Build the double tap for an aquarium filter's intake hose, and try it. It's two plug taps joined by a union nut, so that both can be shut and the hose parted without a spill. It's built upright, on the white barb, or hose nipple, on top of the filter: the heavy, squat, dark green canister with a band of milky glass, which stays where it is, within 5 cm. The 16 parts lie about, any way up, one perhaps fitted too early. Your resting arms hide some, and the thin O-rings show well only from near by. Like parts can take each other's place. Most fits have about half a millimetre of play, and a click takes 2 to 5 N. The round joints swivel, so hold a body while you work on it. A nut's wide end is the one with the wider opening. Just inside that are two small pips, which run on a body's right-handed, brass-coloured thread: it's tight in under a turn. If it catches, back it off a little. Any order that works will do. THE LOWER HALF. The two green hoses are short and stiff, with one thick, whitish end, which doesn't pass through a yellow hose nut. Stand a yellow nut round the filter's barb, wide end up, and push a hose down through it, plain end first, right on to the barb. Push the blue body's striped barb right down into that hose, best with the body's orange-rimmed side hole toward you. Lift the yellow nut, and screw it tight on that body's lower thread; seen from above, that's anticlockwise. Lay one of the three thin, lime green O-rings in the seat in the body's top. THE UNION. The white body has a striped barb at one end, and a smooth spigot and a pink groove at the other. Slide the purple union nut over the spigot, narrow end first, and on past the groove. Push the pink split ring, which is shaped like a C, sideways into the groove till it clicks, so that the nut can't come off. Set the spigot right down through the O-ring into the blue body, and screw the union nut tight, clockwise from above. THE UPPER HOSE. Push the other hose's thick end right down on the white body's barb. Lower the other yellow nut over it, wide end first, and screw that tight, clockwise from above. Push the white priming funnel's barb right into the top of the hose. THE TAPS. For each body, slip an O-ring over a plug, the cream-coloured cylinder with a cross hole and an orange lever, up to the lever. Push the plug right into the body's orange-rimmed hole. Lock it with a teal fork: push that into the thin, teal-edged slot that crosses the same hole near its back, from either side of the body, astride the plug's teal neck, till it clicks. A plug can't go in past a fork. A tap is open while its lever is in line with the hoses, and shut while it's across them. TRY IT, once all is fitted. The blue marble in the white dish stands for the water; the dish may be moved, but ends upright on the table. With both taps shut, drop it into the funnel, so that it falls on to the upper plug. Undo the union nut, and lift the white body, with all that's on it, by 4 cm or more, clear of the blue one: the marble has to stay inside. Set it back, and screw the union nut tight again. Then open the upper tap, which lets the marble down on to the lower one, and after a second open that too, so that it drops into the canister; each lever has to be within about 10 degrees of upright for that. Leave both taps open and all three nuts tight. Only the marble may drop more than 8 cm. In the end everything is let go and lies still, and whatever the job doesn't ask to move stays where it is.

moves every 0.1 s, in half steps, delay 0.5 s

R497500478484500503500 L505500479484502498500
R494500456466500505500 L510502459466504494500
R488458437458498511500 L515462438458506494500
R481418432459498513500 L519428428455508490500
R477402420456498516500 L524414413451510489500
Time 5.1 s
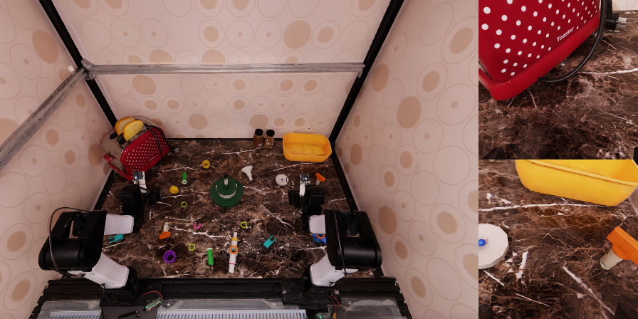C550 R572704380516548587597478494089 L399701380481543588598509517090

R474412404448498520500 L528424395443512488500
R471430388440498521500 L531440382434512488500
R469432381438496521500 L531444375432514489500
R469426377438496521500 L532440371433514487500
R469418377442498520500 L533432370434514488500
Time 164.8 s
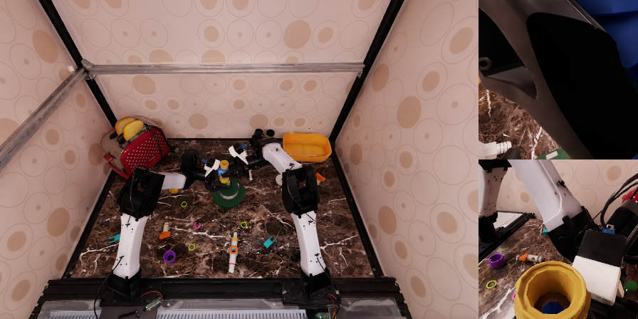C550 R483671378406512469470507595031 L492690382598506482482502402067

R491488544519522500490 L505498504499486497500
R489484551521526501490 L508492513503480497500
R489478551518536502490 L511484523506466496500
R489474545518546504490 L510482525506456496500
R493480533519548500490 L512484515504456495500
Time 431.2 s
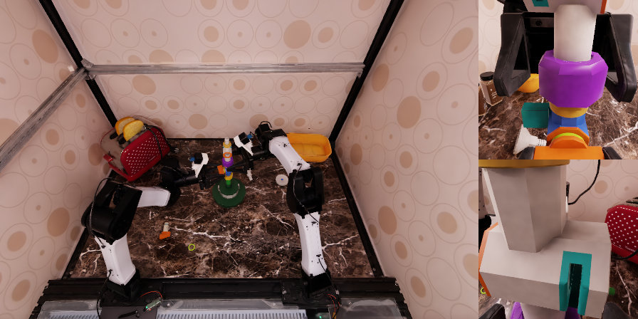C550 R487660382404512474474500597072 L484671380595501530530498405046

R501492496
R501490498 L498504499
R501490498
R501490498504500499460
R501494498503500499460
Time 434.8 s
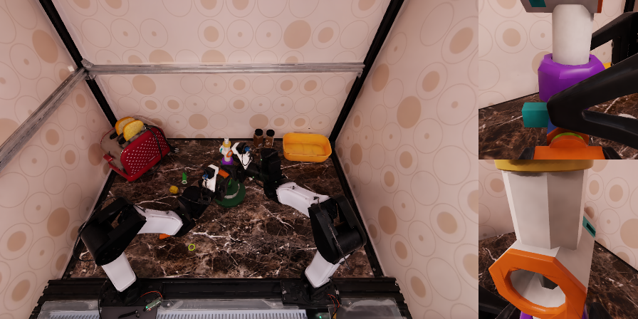C550 R487660383413514548548501588061 L486671377550501587587498450046

hold
R497504490499486502500 L511502493500514500490
R494506481500470500500 L519502488499532502490
R495508479498456499500 L515502486501548503490
R496510482499448497500 L512502483501560503490
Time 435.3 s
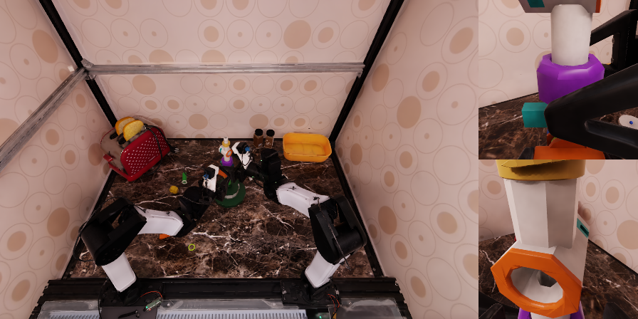C550 R487660383414513549550500587072 L486671377548501588588498452046

R497514490499444497500 L511504481501566504490
R498520487498442495500 L509506475499566504490
R500524483495442496500 L509506475499566504490
R502524482493442495500 L506506477499564504490
R504528476491442497500 L507508479499564504490
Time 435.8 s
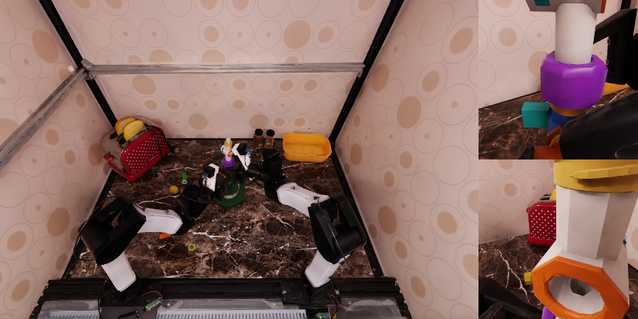C550 R486658381408510537537501593072 L486671378557501582582498443046

R507532473487442495500 L505510480501564504490
R509528475486446497500 L501508485501560504490
R511522481487454500500 L498506489501552503490
R512520479485464501500 L498506487501542503490
R512522479484474503500 L498506487503530503490
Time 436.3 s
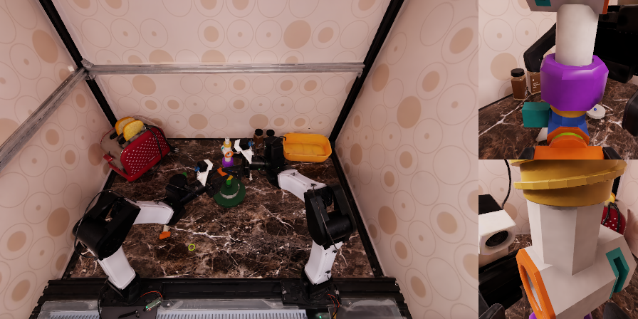C550 R486658381401511507507499600072 L485671379580501560560496420046

R510522482484480503500 L497504490503522503490
R510516491486484504500 L496504494503518503490
R509510499488486504500 L494502500504514501490
R509510499488488504500 L493502502504512501490
R512510491484492503500 L494502500504510501490
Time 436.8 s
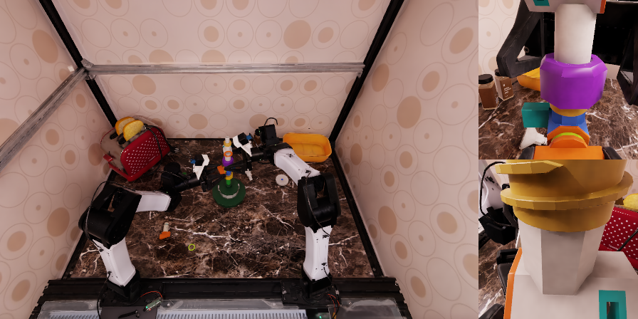C550 R486658382402514485484496599072 L484671380592501539539496408046

R511512487482494504500 L494502498504508501490
R512508485482498504500 L494502498504506501490
R509506493483498505500 L494502498504506501490
R508506496483498505500 L494502498
R508502496485498505500 L494502498
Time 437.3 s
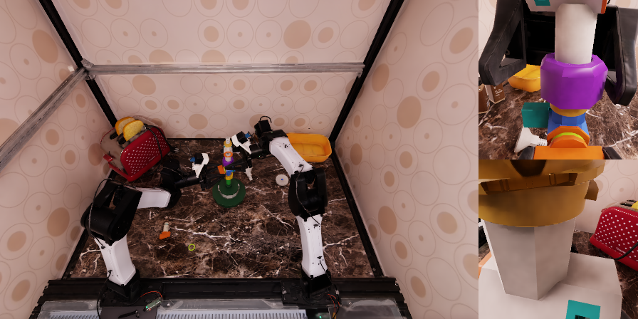C550 R485659383404516477476493597072 L484671381594501533533496406046

R507504498485500505500 L496502499
R505506498486500504500
R503504497490500503500
R501502498494500500500
R501504498
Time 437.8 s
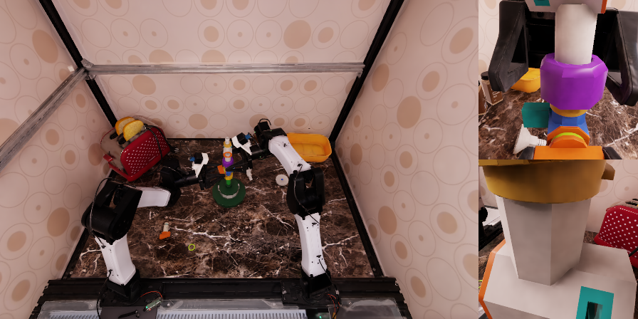C550 R486659382404515475474494596072 L484671381595501530530498405046

R500506500
R500506500
R499506502
R499506502
R500506500
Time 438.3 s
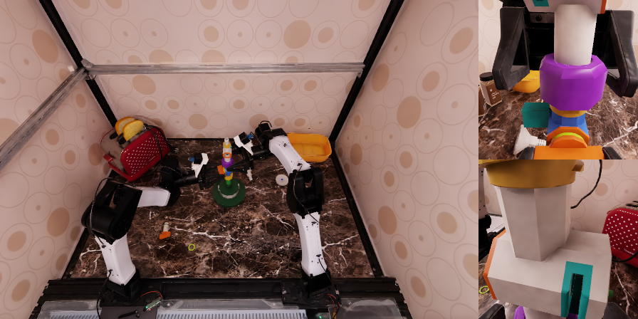C550 R487659381404512474474498597072 L484671380596501529529499404046

hold
hold
hold
hold
R500498500502500501460
R500498500502500501460
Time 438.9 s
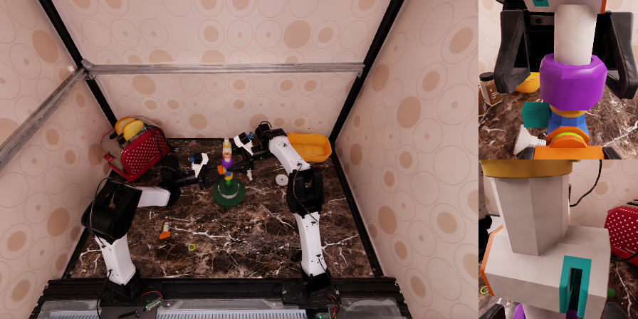C550 R487660381404512474474500597072 L484671380596501529529499404046

R500498500500500500478
R500498500502500501490
R500498500500500500490
R500498500500500500491
hold
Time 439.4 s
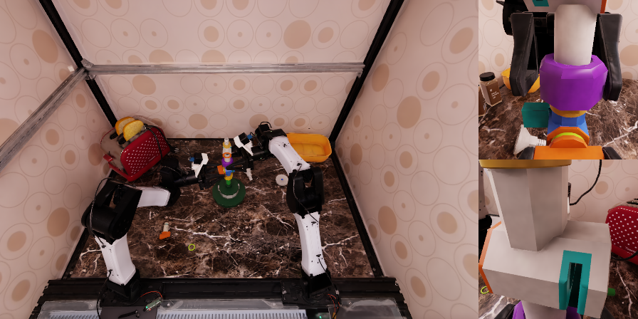C550 R487660381404512474474500597047 L484671381596501530530499404046

hold
R499506502501500496490
R499516502500502494490
R501516503500502494490
R499512508502504494490 L503500499498496499490
R498508512503508492490 L504500499498492499490
R498508512503508492490 L504500499498492499490
R500504506503508492490 L501500498498492499490
R499500504505508493490 L501500496498492499490
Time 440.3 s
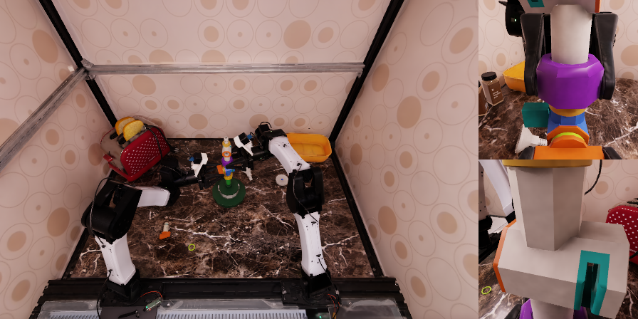C550 R486660381404511474474500597041 L483671381595501530530499405046

R501500498502506494490 L502502494497494501490
R500500500503506492490 L502500494497494501490
R501498503502506494490 L501500496496494501490
R500500500502504494490 L501500496496496501490
R502500501503504492490 L501500496
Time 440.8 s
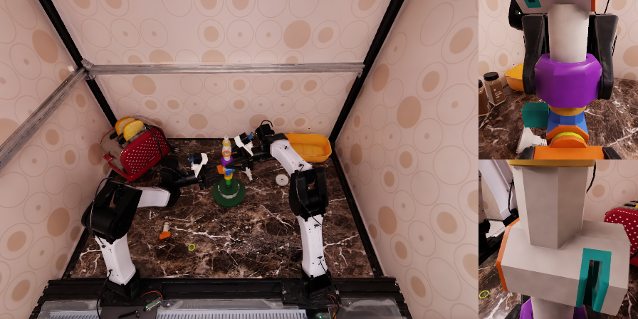C550 R486660382403509476476501597041 L483671381595501531531499405046

R499500502501504492490 L501500496
R501498503503504492490
R501498503502504494490
R501498503502504494490
hold
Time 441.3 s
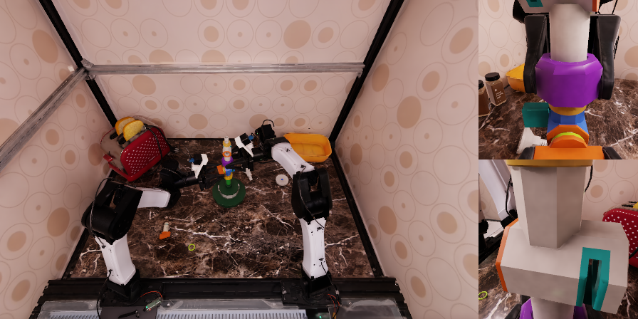C550 R487660381403509477477500597041 L484672381595500532532499405046

hold
hold
hold
hold
hold
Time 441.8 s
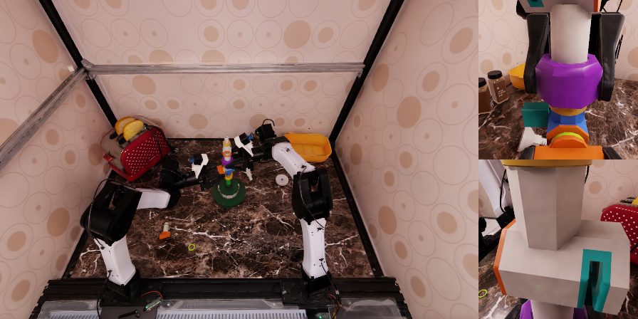C550 R487660382403512479479501598041 L484671381594501535535498406046

R499510502501502496490
R500522506501504490490
R495504521504516495490 L495498509503484499490
R493490533508524501490 L492496518505470498490
R491486537510524501490 L492496518505470498490
R493482538507534505490 L488496521503460499490
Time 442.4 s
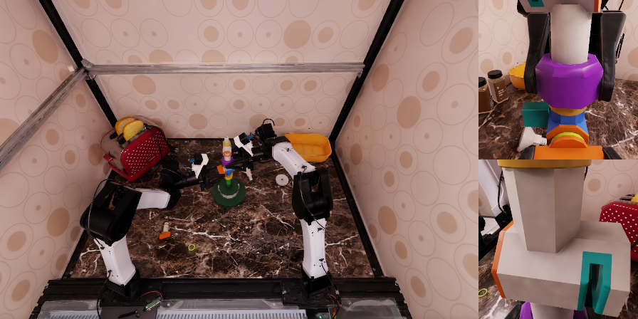C550 R487660382403513479479501598041 L484671381594501535535498406046

R496478530506542506490 L487496519503452499490
R501482522506552506490 L489496513501444498490
R502484530507556505490 L486498516501440498490
R503486533506556506490 L481498519501436498490
R506490532502556505490 L480498516501436498490
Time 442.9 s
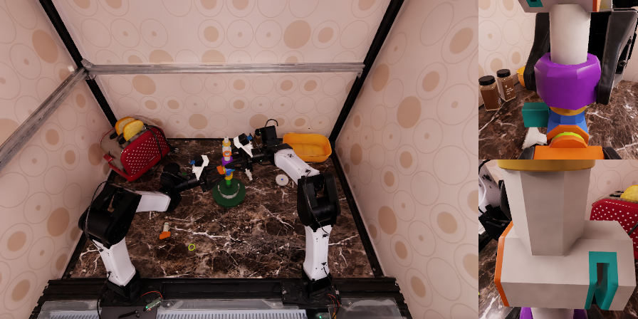C550 R486660382402514487487501599041 L484671381591501542542498409046

R506492525502552505490 L485500512501444498490
R505494521501544503490 L488502511501452498490
R506496519501538503490 L489502507499460497490
R507496517499528502490 L488502509500468500490
R504498514497524501490 L494502506500474500490
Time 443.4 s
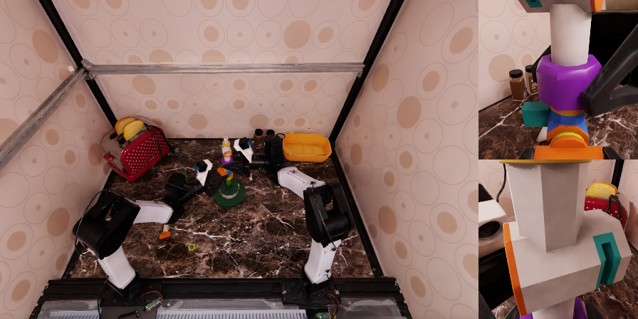C550 R487660382403514518518501598041 L485671378574501568568499426046

R502500511495522502490 L496502505500478500490
R501500509493522502490 L501500503500478500490
R501502509491522501490 L501500503500480500490
R500502511491520501490 L501500504498482499490
R500502511491518501490 L501500504498484499490
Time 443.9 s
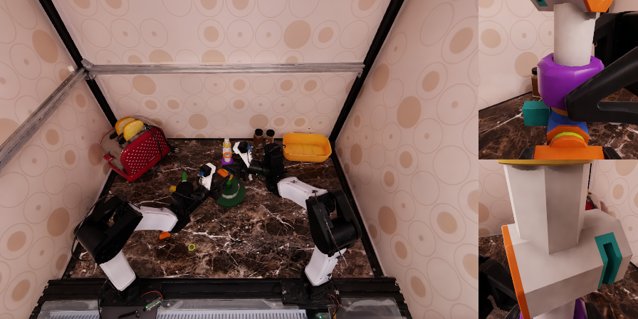C550 R487660382406512532533499595041 L486672378562501578578498438045

R500502511491516501490 L501500504498486499490
R500502511491516501490 L501500504498486499490
R500502511491516501490 L500500506498486499490
R500502511491514501490 L500500506498486499490
R500502511493510502490 L500500506498488499490
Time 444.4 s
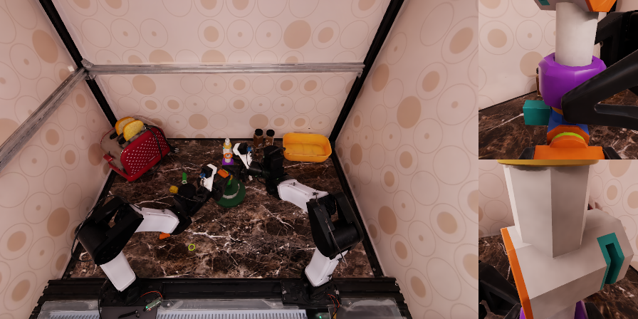C550 R487660382408512536536498593041 L486672377559501581581499441045

R501502509493508502490 L501500504498488499490
R503502510493506502490 L501500504500488500490
R504502508493504502490 L501500504500488500490
R504502508493504502490 L501500504500488500490
R504502508495504502490 L502500505500488500490
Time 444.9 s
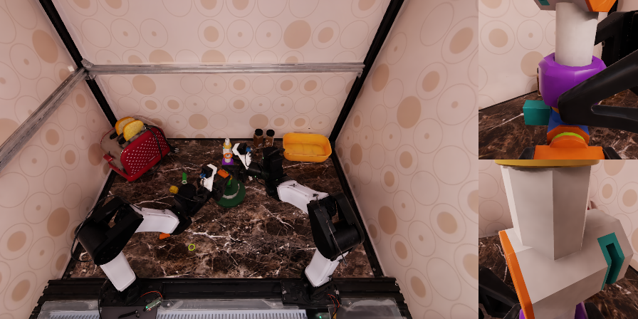C550 R487660382409513540540498592042 L486672377558501581581499442045

R504502508495504502490 L501500504500488500490
R502502505495502502490 L501500504500488500490
R502502505 L501500504500490500490
R502502505 L501500504502490501490
R502502505 L501500503502490501490
R502502505 L501500503502490501490
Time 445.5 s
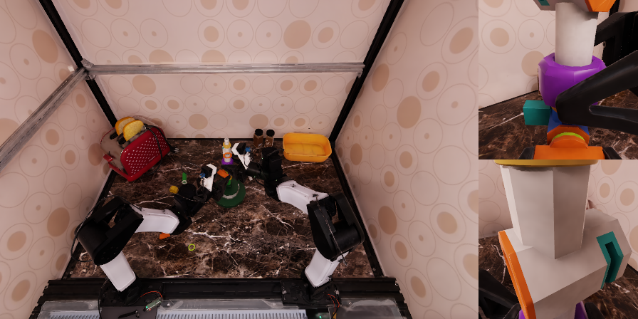C550 R486660382410513541541499591042 L486672377558501582582498442045

R503502503 L501500503502490501490
R501502503 L501500503502490501490
L501500503502490501490
L501500503502490501490
L501500503502490501490
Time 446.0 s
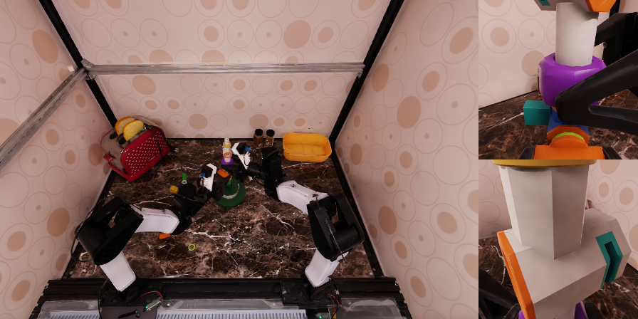C550 R486660383410513542542500591042 L486672377558501582582497442045

R499502497498496499490 L503500503502494501490
R499502496498492499490 L504500501502498501490
R499502497500492500490 L501500504
R500500500500492500490 L496500505
R500500500501492498517 L498502506
R501500498501492498517 L497502503
R499498497510490495512 L497500503
R493492489524484491500 L499500504
R493490489531482490500 L499500504
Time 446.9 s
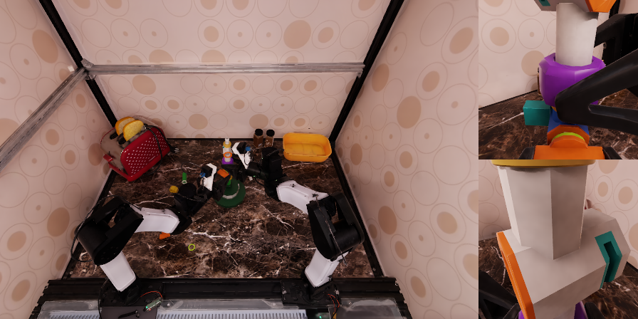C550 R487660383410513542542501591042 L486672377558501582582497442045

R495488490536482489500 L499500504
R495488490536482489500
R496490488536484489500
R513488475534482488500
R532488464531482490500
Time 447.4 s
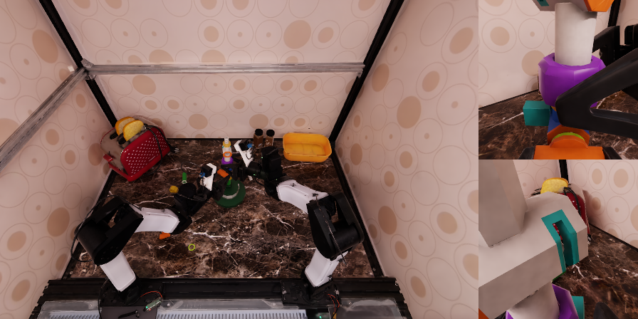C550 R487662384411515544546517587058 L486672378558501582582497442045

R549486462527488490500
R561482460526496492500
R542480464526496492500 L506500496500512500490
R517484470524494491500 L514502490499526502490
R495490471522488493500 L513502488499538502490
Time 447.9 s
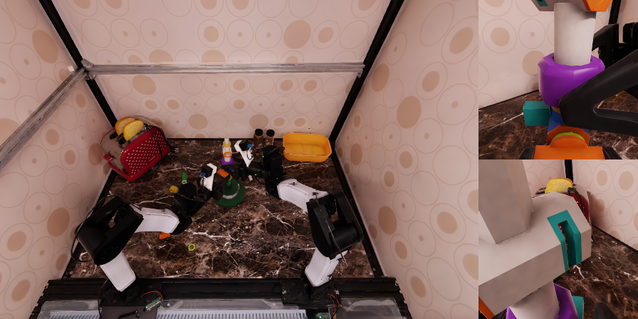C550 R488662384410515540542513590058 L486672378557501582582498443045

R488498468520486492500 L511504487499548502490
R488496468520486492500 L509504486499552502490
R489496471520488492500 L509504486499552504490
R490494473520490492500 L511504487499554504490
R492492480517492493500 L511504487497554503490
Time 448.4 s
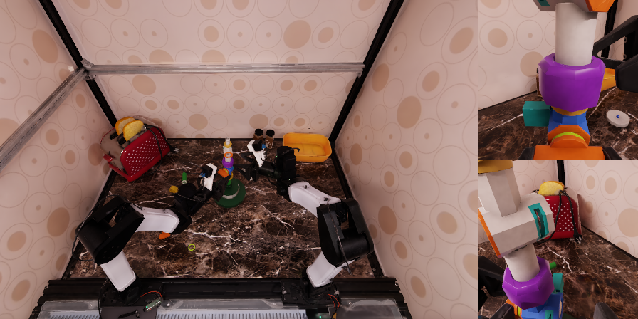C550 R499660383411514544546511588058 L486672378560501580580498440045

R496494488512494496500 L511504487497554503490
R498502495508498496500 L509504486497554503490
R500506500 L506504489497552503490
R500504500 L505504491495550502490
L503502499497538503490
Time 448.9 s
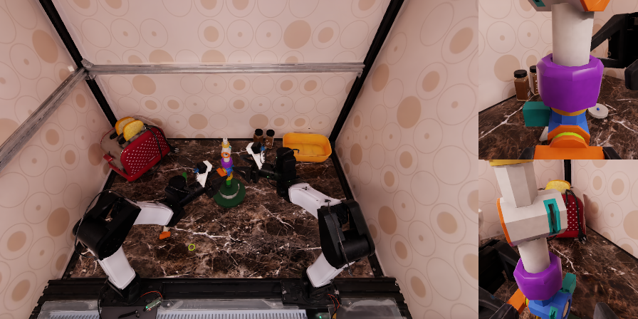C550 R498659380410513541542505591058 L484672379579500561561499421045

L498498506497528501490
L499500504497518501514
L499500502497512501514
L500498500497508501511
L499478502505506498500
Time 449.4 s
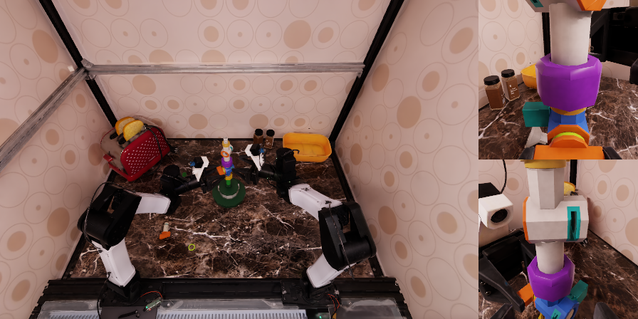C550 R497659379409513540540501592058 L484672380591500542542500409045

L499468504510504497500
L499464504512504496500
L498466506510504495500
L499470504510502497500
L486478493508504496500
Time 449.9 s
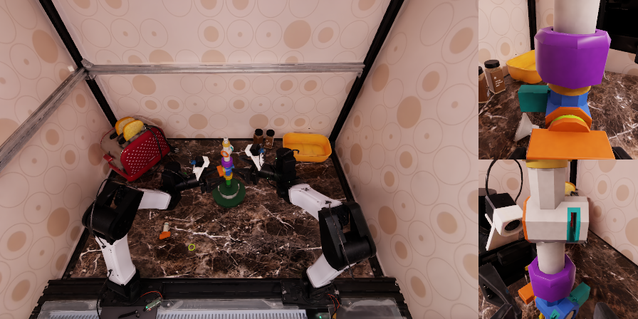C550 R497659379409513540540501592058 L484676380594505535535495406058

L474484483505504498500
L459488479503500499505
L448494473499494502505
L449498470492484504500
L451506470487476506500
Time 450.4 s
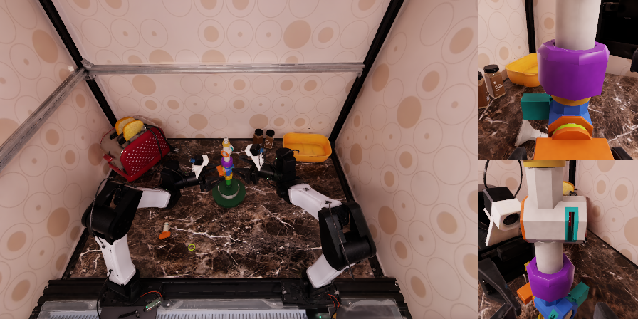C550 R497659379409514540541501591058 L483674381594503533533497406058

L459518465480470510500
L459526465475466510500
L454534463470462513500
L453540458468460512500
L446548454463458515500
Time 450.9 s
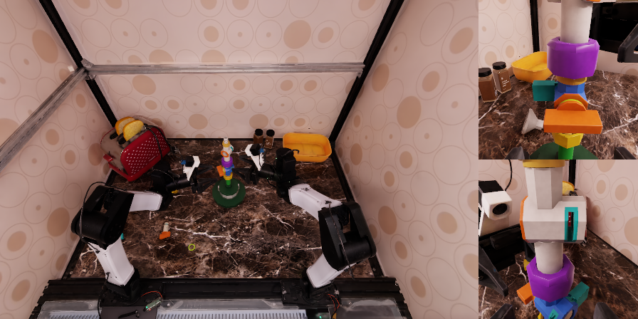C550 R497659379409514540541501591058 L475673378593504536536496407062

L444556449461456516500
L440562441459454515500
L437568438456452516500
L452562456464462513500
L449564457463462515500
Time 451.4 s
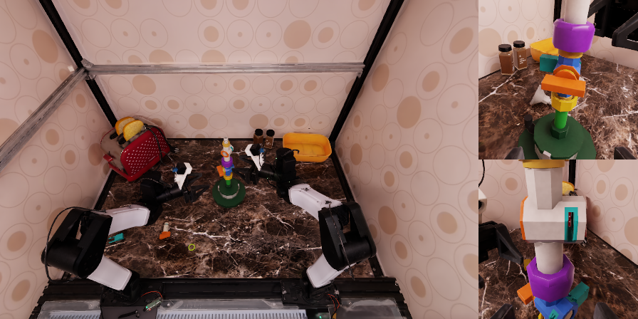C550 R497659379409514540541501591058 L465674369583515554556488418062

L444570449461458516500
L453564454468466514500
L446562449468464514500
L438570447465458515500
L449566452470466513500
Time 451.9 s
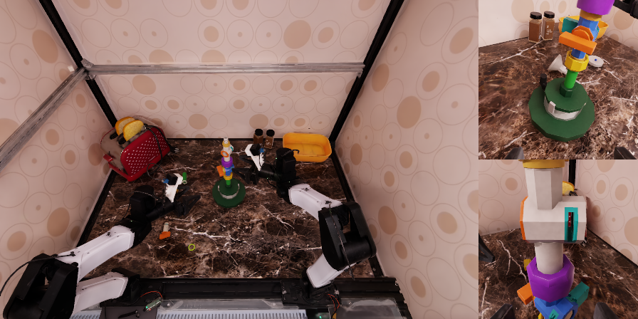C550 R497659379409513540541501591058 L457678359567530567574480435062

L444562447469462515500
L435568443467456516500
L428574433464452517500
L421570430466450518500
L419574434466448518500
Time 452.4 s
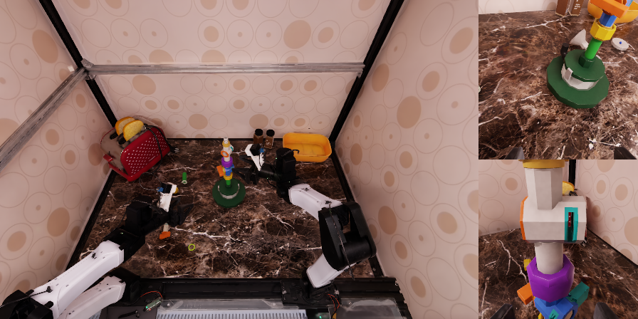C550 R497659379409513540541501591058 L450682350554542573584477451062

L421576436466450518500
L425574442469452517500
L426564445473454516500
L432556451478458515500
L436550454480460514500
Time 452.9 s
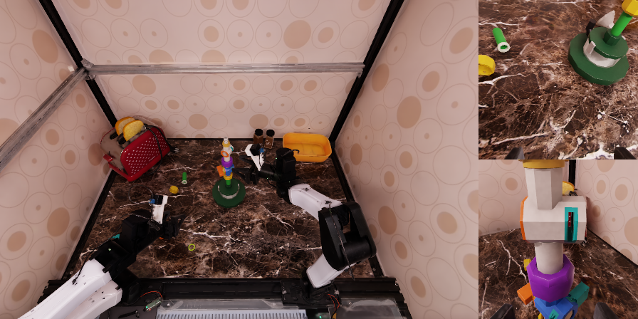C550 R497659379409513540541501591058 L442686340537553576593476471062

L447536471487468512500
L452530475490472511500
L457526477492474510500
L465522479495480509500
L472522484495484509500
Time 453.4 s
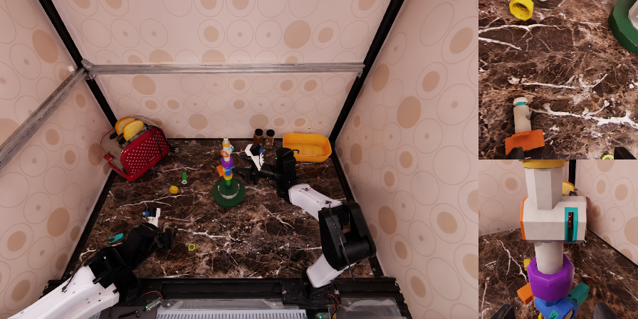C550 R497659379409513540541501591058 L434696328518568571598479496062

L472522488497486509500
L478524490496490511500
L477526494496490511500
L473530499497490514500
L471532503498490512500
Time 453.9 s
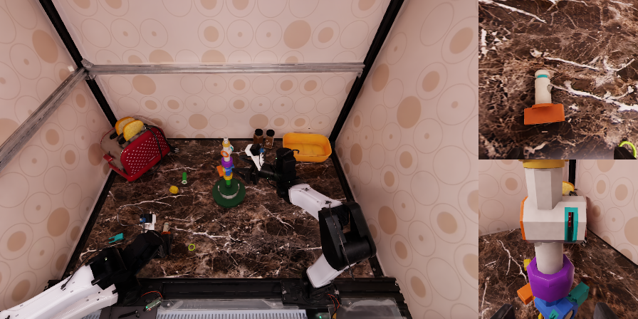C550 R497659379409513540541501591058 L431700324510572568598481506062

L475530504498492512500
L480522504500494511500
L487518500501498509500
L488516498499498508500
L486516497499498508500
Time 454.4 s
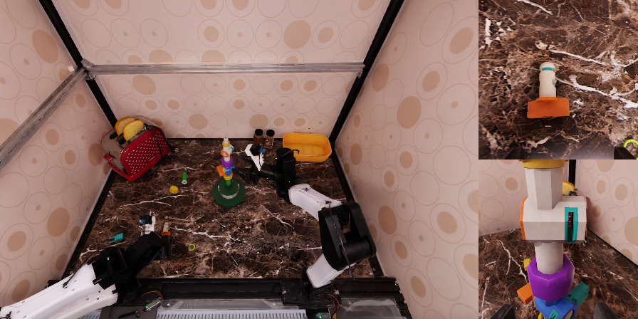C550 R497659379409513540541501591058 L430702323508574566598482510062

L486514497499498508500
L486514497499498508500
L488512498500498506500
L490508499502498507500
L491502501
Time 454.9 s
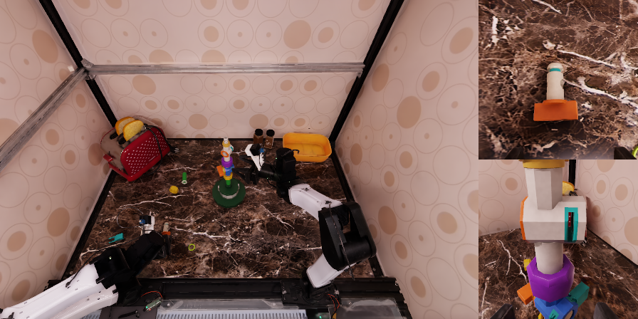C550 R497659379409514540541501591058 L429703324506575566598482511062

L493500502
hold
hold
hold
hold
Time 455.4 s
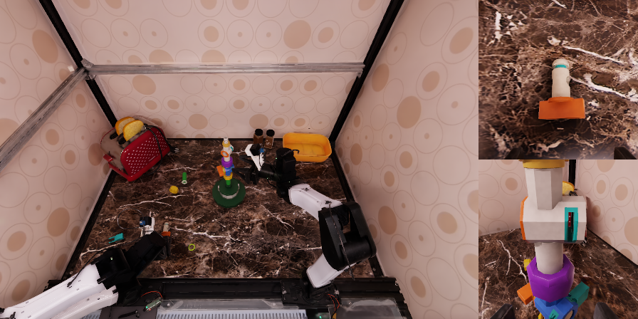C550 R497659379409514540541501591058 L428705324504575566598485512062

hold
L513506517500506494500
L525512532502512488500
L529510533503514486500
L529512531502514488500
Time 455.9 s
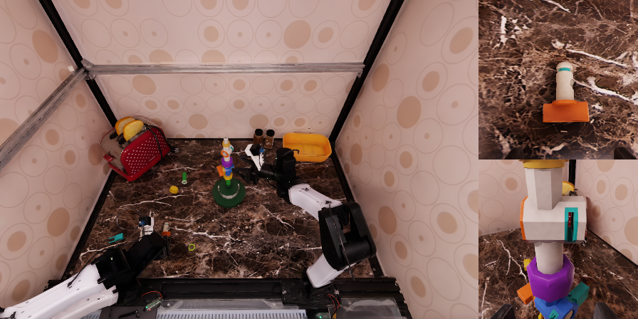C550 R497659379409513540541501591058 L427705324502574567598486513062

L528510529503510491500
L518514527501506492500
L515510522503504492500
L514504520503504491500
L516502516503504492500
L510506514502502494500
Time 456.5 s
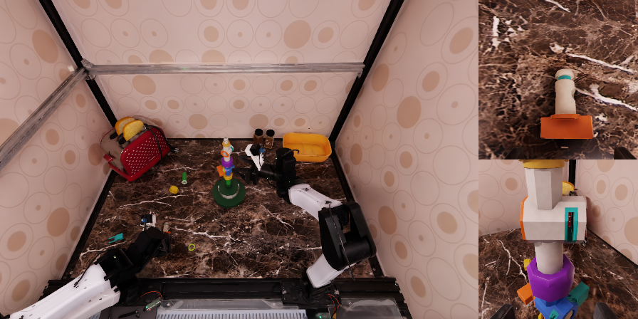C550 R497659379409513540541501591058 L427709328504575566598485512062

L509508512
L507510511500500494500
L509504512500500494500
L511498510500502494500
L512494508503504492500
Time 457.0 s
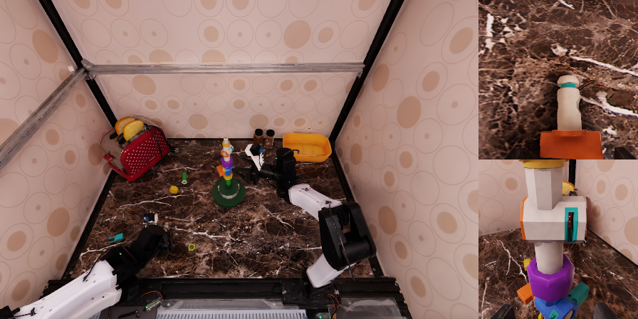C550 R497659379409514540541501591058 L426712330503576565598486512062

L514492509503504491500
L514492509503504491500
L513492507503502492500
L511494506502502494500
L507496505
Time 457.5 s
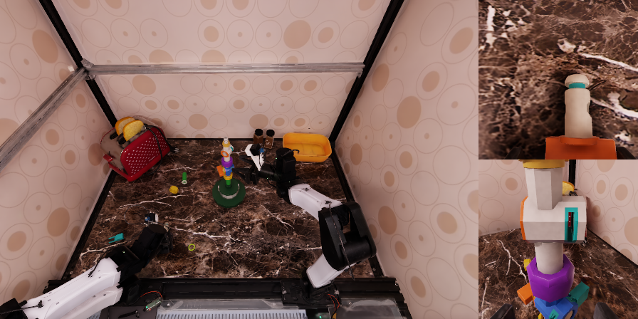C550 R497659379409513540541501591058 L425715331500577564598488514062

L506496502
L504498501
L500498500
hold
R507512487492498497480 L500498500500500500472
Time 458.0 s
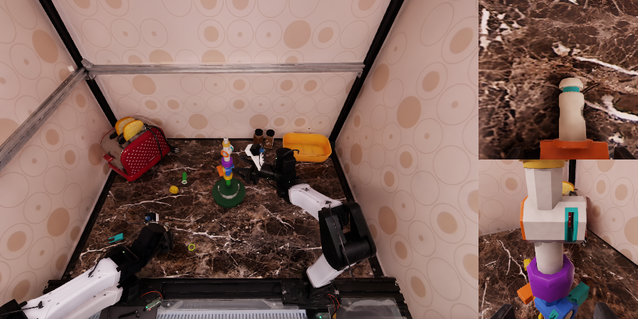C550 R497659379409513540541501591058 L427715331503576564598485513062

R512524472486498493480 L500498500500500500472
R515534457480498491490 L500498500500500500485
R518540447479500488500 L499498502500500500490
R517548440477502486500 L494482492495502502490
R512554436476502483500 L490466482489506507490
